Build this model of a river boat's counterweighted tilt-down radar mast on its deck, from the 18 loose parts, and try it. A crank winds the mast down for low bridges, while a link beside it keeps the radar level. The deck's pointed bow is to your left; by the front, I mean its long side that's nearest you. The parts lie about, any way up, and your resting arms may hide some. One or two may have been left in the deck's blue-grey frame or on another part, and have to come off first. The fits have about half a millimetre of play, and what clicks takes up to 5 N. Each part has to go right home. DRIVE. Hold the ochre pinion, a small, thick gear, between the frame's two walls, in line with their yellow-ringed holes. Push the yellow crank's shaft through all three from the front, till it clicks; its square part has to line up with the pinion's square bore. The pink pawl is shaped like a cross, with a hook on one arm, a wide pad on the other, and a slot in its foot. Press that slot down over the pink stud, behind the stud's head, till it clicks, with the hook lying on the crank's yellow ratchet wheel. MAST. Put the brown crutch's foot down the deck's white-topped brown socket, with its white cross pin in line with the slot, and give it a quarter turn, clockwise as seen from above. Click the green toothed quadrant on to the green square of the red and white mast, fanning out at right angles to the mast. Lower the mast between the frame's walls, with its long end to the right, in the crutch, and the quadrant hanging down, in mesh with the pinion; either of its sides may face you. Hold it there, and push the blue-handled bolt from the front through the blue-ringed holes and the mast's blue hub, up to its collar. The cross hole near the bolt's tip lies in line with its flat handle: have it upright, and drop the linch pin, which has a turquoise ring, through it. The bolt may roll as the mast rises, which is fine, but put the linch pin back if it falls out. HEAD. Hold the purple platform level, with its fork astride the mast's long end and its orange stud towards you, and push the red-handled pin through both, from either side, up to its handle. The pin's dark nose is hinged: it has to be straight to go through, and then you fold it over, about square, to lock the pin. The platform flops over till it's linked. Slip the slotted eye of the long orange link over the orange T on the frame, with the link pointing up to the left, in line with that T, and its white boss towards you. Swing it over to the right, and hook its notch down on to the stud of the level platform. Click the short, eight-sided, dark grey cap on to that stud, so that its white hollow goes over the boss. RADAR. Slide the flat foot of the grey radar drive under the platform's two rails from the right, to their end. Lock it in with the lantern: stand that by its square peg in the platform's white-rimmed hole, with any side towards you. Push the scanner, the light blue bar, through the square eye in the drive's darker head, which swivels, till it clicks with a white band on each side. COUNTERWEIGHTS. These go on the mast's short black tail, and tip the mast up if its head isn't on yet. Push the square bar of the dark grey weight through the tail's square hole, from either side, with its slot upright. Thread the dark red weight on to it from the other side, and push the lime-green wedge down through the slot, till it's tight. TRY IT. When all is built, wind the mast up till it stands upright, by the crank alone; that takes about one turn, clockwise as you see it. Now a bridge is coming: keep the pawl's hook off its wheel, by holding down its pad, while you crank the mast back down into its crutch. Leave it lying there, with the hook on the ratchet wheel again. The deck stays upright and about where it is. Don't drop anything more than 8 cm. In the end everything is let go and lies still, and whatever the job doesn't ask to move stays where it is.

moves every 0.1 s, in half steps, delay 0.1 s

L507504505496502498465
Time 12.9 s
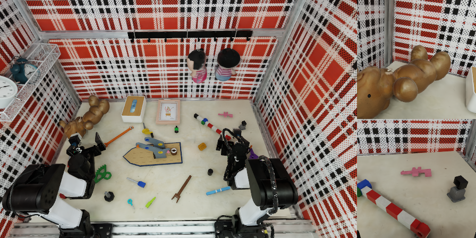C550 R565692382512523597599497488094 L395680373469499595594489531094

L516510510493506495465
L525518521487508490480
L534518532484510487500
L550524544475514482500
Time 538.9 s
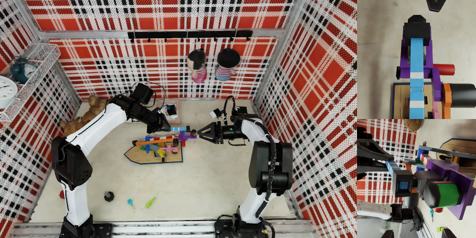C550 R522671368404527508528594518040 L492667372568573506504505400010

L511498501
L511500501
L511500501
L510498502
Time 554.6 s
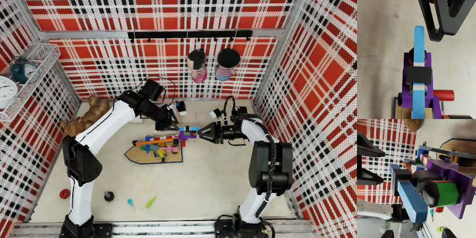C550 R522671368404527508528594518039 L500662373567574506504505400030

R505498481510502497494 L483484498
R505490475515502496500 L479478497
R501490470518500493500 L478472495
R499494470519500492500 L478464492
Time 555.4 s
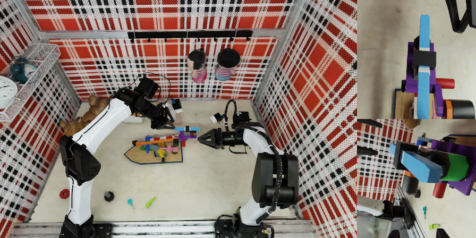C550 R522671360406531511533590528031 L495661374567574506507501400030

R494510474521498488500 L466474481485486497500
R494512474524498488500 L465476480482484497500
R494510477525498487500 L464480478479482497528
R493510480525498487500 L463482481478482495528
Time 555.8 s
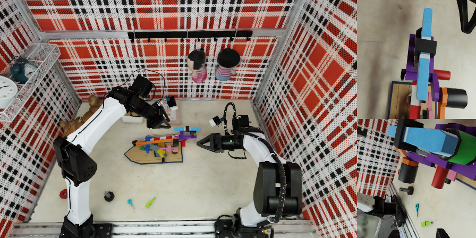C550 R521673356407534512536587534031 L491659373567574506513496401036

R495512481525498487500 L462484479475480495516
R495512481525498487500 L462484479474478493500
R493514482525498487500 L464482478472478495500
R493512482527496488500 L465480477472476495500
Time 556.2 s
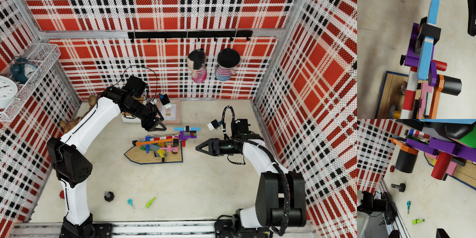C550 R520675353409538514540582541031 L485659372568573504523485404058

R492512484528496487500 L466480478472476495500
R492512484528498487500 L465484477471476493500
R492512484528498487500 L464484478471476493500
R490512485528498490500 L464486478468474493500
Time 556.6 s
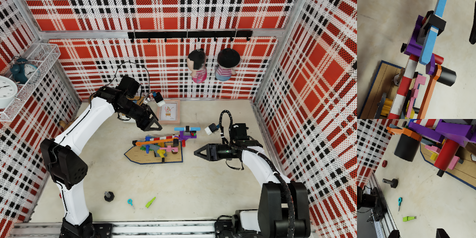C550 R518678348410542516544574551031 L479658371570572504535471411058

R488510489528498490500 L465484477468474493500
R488510489528496490500 L467484476467474491500
R487506490528496490500 L468484477467474491500
R485504492529496491500 L468486477467472491500
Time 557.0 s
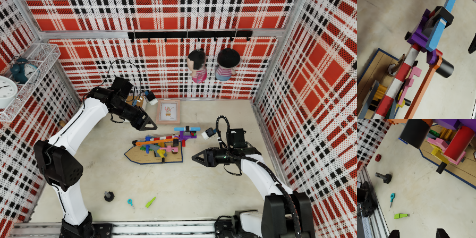C550 R516680345412543517545568558031 L475658371571570503544459420058

R481502490528496493500 L471486477467472491500
R478500489528494493500 L471486477467474491500
R476496494526494494500 L473484480467474491500
R475494495525494495500 L472486482467474491500
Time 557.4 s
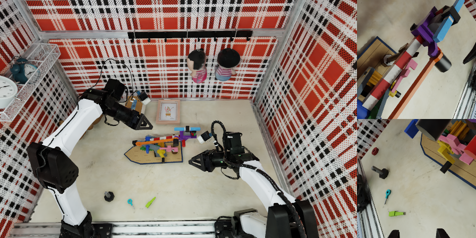C550 R512681342412545517544560567031 L470658370573568503552446434058

R473494496523496496500 L473488480465474493500
R473492496522496498500 L475488479465474493500
R473490499520496499500 L476486481465474490500
R472486500520496499500 L475488479465474490500
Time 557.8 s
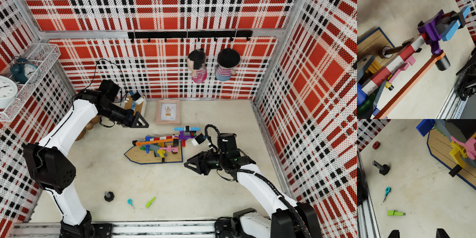C550 R507680340412545516541553574031 L465658369575566503558436450058

R472486500517496499500 L476488481465474490500
R472486500516496500500 L477488482465474490500
R471486503516496500500 L479488484465474490500
R470484504514496498500 L480488485465474490500
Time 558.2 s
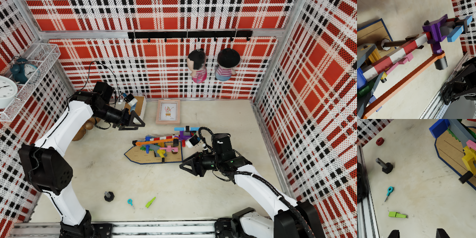C550 R503680338412545514537548579031 L461658369578563503560427469058

R468484506513498500500 L481488487465474490500
R466482510513498500500 L481488487465474490500
R466478515514498501500 L481488490465474490500
R464476517514498501500 L481488490465474490500
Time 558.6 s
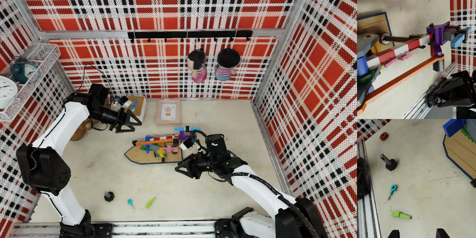C550 R497680335412546510533546583031 L458658369580560504560420491058

R464474517514500501500 L482488491464474488500
R463474515514500501500 L482490491464476488500
R462474516514500501500 L482488494466476487500
R463476518514500501500 L482490494466476487500
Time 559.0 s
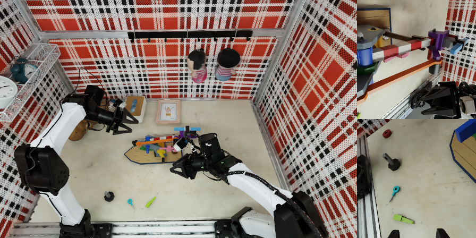C550 R492680334412548507531543585031 L454658370582556506555417511058

R463478518514500501500 L482494494463476487500
R463478518514500501500 L483494496463476487500
R463478518513502500500 L486492499464476488500
R463478518513502500500 L484494500463476487500
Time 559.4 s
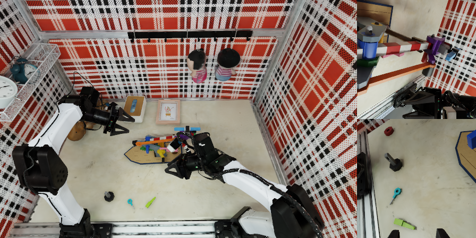C550 R487680334413550505529540587031 L451658371585553508548418531058

R464480517514502501500 L486496502463478487500
R464482517513502503500 L485498504463478487500
R464482517511502501500 L484502506462478485500
R460480518511502501500 L485506507460478486500
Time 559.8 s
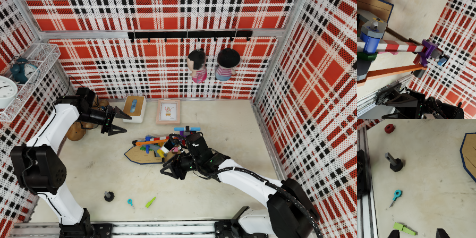C550 R483681333414552504528538588031 L448657372586550510541420545058

R460478518514502501500 L483510511459478485500
R460482515514504501500 L485514513457478486500
R463484515511504501500 L485514513456478485500
R462484516511504501500 L485514513458478483500
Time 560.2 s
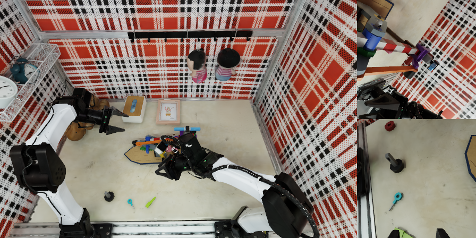C550 R478681332416554504526535590031 L445657374588546512530426561058

R458484519513504503500 L483514514458478483500
R459484516513504503500 L483516514458478483500
R457486515513504503500 L483516517456480482500
R457484515513504503500 L483516517456480482500
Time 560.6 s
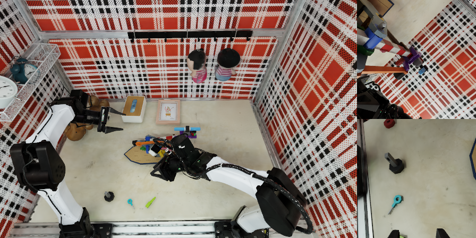C550 R473683332417556503526533591031 L442659377589542515518435574058

R457484515514504501500 L484516518458482483500
R457484515513504503500 L484514518460482484500
R457486515513504503500 L490510516467486486500
R457488515513504503500 L493506514474490488500
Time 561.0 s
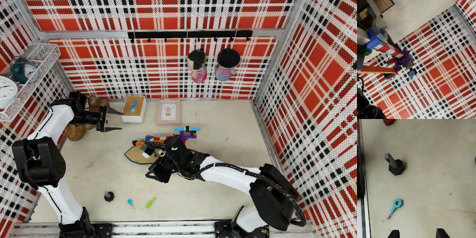C550 R468684331419559503525530592031 L439661380591539517507447585058

R458488512513504503500 L496504508480494491500
R458488512513504503500 L498502504485496494500
R458486512514504504500 L500498503489498496500
R458488512514504504500 L501496502492498496500
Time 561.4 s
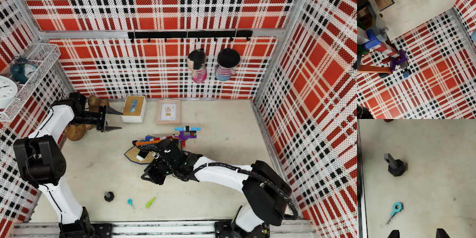C550 R464686329421561503525527593031 L439662381591537517502453588058

R456488510514504504500 L501496502492498496500
R456488510513504503500 L501498502492498496500
R456488510513506503500 L500498500495500497500
R456490510513506503500
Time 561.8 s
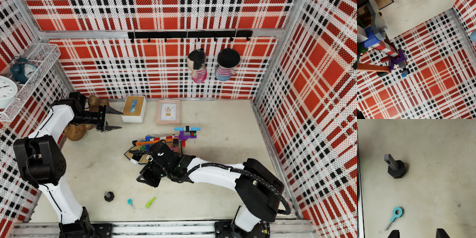C550 R458688328423563504524523594031 L439662382591536517501454589058

R458492509513506503500
R458494509513504503500
R458492509512504505500
R457490507512504505500
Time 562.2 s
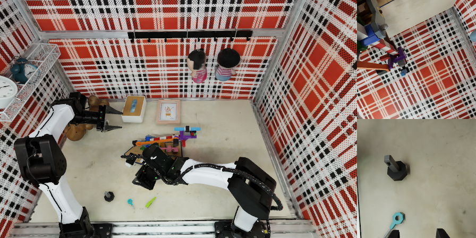C550 R454691326425566505524519595031 L439662382592536517501456590058

R458490506512504505500
R455490506512504505500
R465486511511506507500
R473482515509506508500
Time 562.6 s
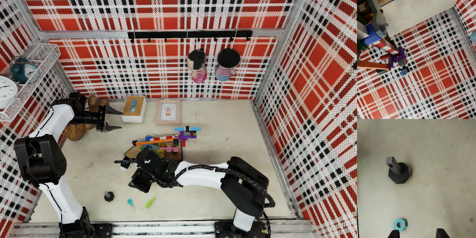C550 R450693325426567506523516596031 L439662381592536517501457590058

R480478517509506508500
R482476515508506509500
R482476515508506509500
R483478514505506509500
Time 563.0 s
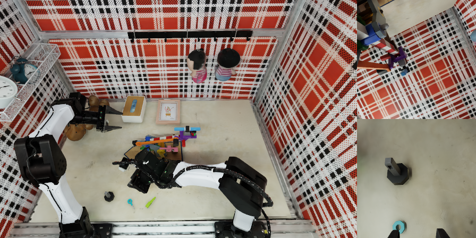C550 R450693325426567508523515596031 L439662381592536517501456590058

R483480511505504509500
R489486509502504506500
R494494505
hold
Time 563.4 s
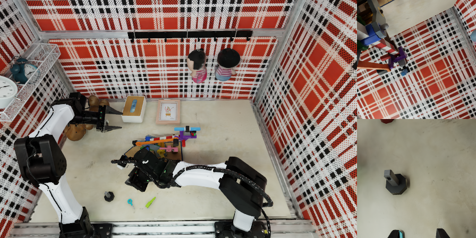C550 R448690327424564510525514596031 L439662381592536517501456590058

hold
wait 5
R492506494502498499500
R485512489505498496500
R477516485506498495500
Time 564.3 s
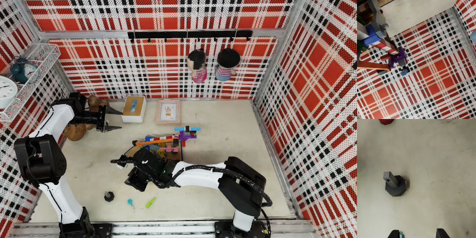C550 R446691326424565510525513596031 L439662381592536517501456590058

R476518486506498495500
R477516491506498495500
R478516492506500495500
R478516492507500496500
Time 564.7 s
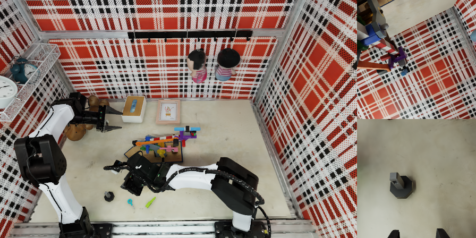C550 R442694323426566510523511597031 L439662381592536517501456590058

R478518489509500495500
R480518491509500495500
R480516491509500495500
R480514491507500496500
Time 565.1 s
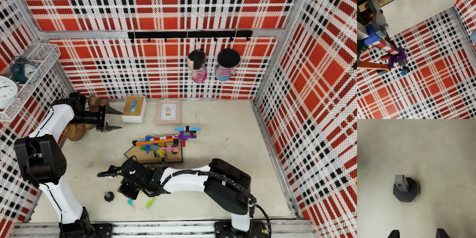C550 R439697320428568512522507597031 L439662381592536517501456590058

R480514491507500496500
R481516493507500496500
R484516493506500495500
R484516493506500495500
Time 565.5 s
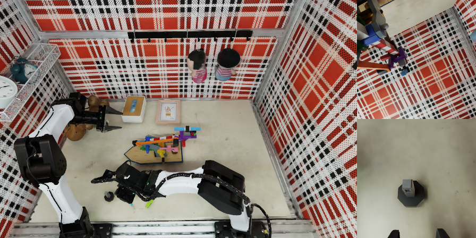C550 R436699318429569513522505598031 L439662381592536517501456590058

R484516493506500495500
R488520492506500495500
R491522492505500493500
R493520495505500493500
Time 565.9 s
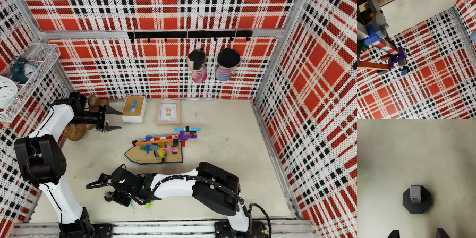C550 R432702316430570514521502598031 L439662381592536517501456590058

R493514498505500496500
R499508498
R503508500
R503506503
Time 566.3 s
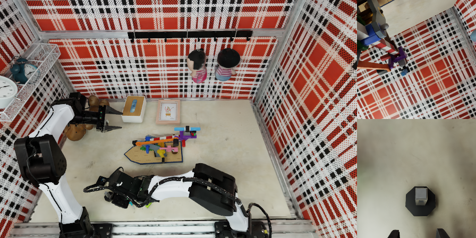C550 R431703315431571514521501598031 L439662381592536517501456590058

R503506503
R503506503
R503506503
R503506503
R503504503
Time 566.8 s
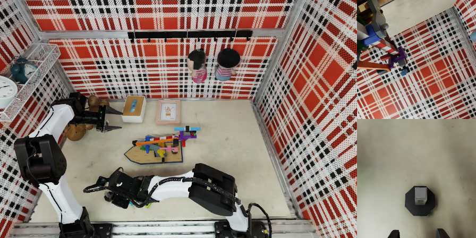C550 R431703315431571515521500598031 L439662381592536517501456590058

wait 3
R491506505501502502500
R481512508503504503500
R469528510
R459538510500504503500
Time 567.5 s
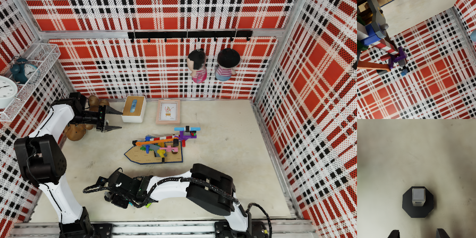C550 R430706316432571516522499598031 L439662381592536517501456590058

R457536507
R458530506
R464520504
R467514504
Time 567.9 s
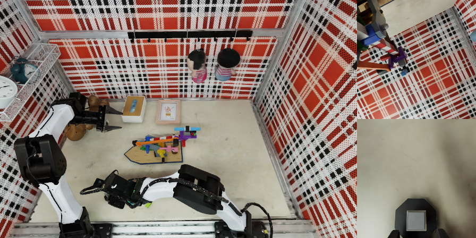C550 R424714318433572517522498597031 L439662381592536517501456590058

R473508502
R477504501
R486498499
R490496498
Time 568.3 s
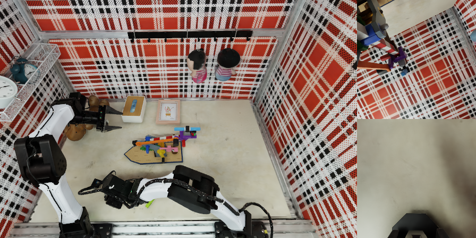C550 R422716319432572517522498597031 L439662381592536517501456590058

R493496498
R495498497
R495498497
R495498497
R495498497
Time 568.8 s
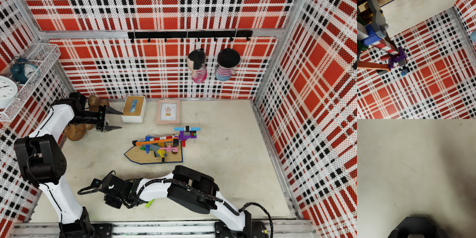C550 R421715319432571517523499597031 L439662381592536517501456590058

hold
hold
hold
R500500500499500498469
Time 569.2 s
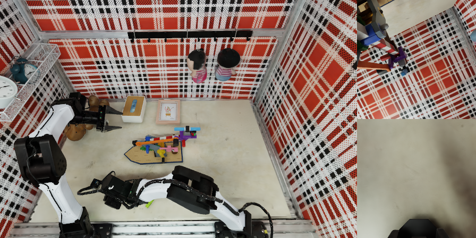C550 R421716318431571517523500597031 L439662381592536517501456590058

R500500500499500498469
R500500500499500498488
R503500500499500498489
R503500500500498497489
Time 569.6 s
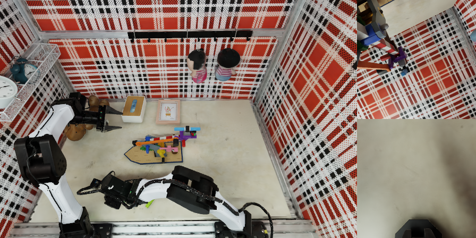C550 R420715318431571517523500597012 L439662381592536517501456590058

R503500500502498499489
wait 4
R502492499 L497498497504500499500
R500484500 L496494493510500497500
R502476499 L493490485519500495500
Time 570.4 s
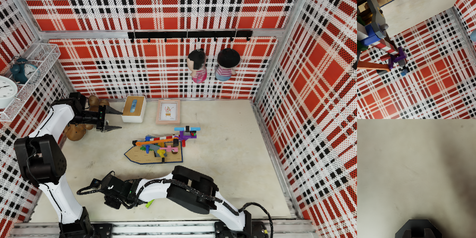C550 R421715318431571517523500597012 L438662382592536517501455589058

R502468499 L494484477528500493500
R500458500 L494470471536502491500
R500450500 L495458473544502490500
R501444502 L495458473546502490500
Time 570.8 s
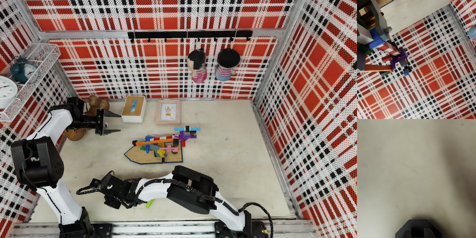C550 R421715318433572516523500597012 L437663379593532520498450586058

R502436506501500504490 L495466473546502490500
R505430509501502507490 L495466475546504490500
R503426513500502510490 L493466480548504489500
R504422515500502513490 L494468492542504491500
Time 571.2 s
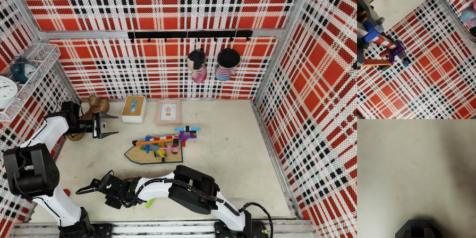C550 R423715318436575516523500597012 L435661375594522525495435576058

R507422518502502514490 L494472499535504492500
R512426521502502514490 L500474513522504495500
R515434518500502513490 L504482517510504497500
R518442516499502511490 L506488526502504499500
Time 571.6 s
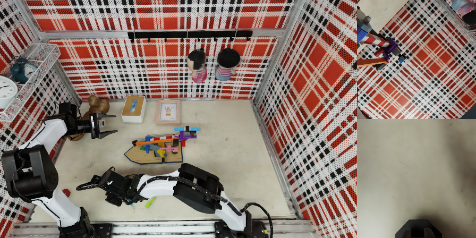C550 R425710320435574517525500597012 L434659376595517527494428569058

R520444515499502511490 L507494530494504499500
R520444515497502513490 L510500528489504499500
R520440515497502513490 L511504522484504500500
R518438516497502513490 L514506520481502503500
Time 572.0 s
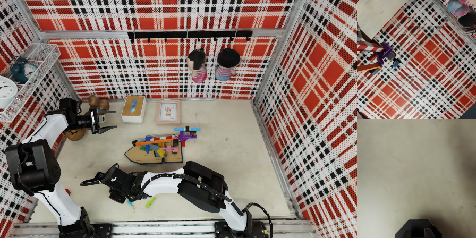C550 R428708322435575517526501597012 L433658381595517526494429570058

R521438516497502513490 L513508518480502504500
R523440515497502513490 L514510517480502504500
R524444516497504513490 L513514518480502507500
R524444516497504513490 L514516517478502505500
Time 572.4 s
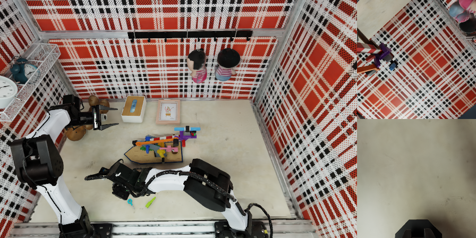C550 R432705324435574517528503596012 L434659386595519524494434575058

R524444516497504513490 L514518517477502506500
R526444515499504514490 L516518516477502506500
R526442515499504514490 L514520514477500506500
R526444515499504514490 L514520514475500508500
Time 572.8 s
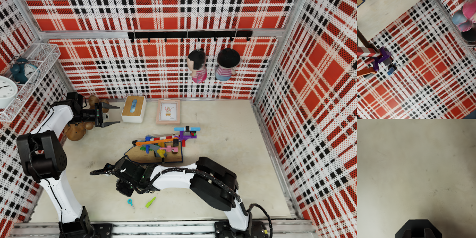C550 R437703327435574517530504595012 L435661390595523522496441581058

R521442516499504514490 L514520514475500508500
R524444516499504514490 L516520516476502509500
R524446516499502514490 L516522510476502509500
R526446515499502514490 L515520506478502508500
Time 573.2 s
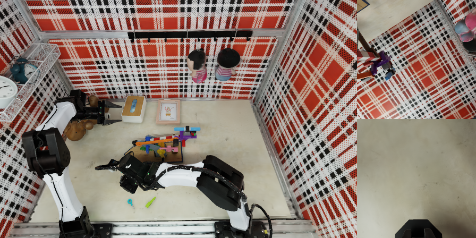C550 R440700329434573518532505595012 L436663393594527520497447585058

R526446515500502516490 L513518500480500507500
R524446514502502514490 L510514497485500504500
R523446515502502514490 L509510495488502505500
R521444516503502516490 L509508495493502504500
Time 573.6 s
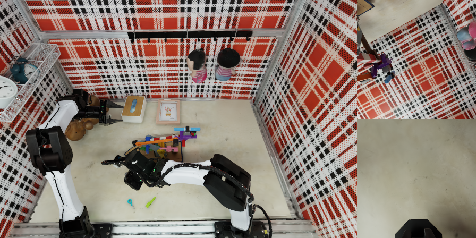C550 R445697332433572519535507594012 L436665394594529518498453588058

R521446516503502516490 L509508495493502504500
R524446516504502515490 L511508494495502504500
R520446517506502516490 L511508494495502504500
R520444517506502516490 L509506495
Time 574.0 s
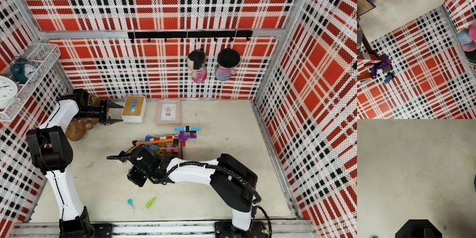C550 R449694335433571521537508593012 L437665394594530517498454589058

R520444517507502518490 L505504496
R518442519510500518490 L500502497
R517442520510500518490
R514438523511500519490
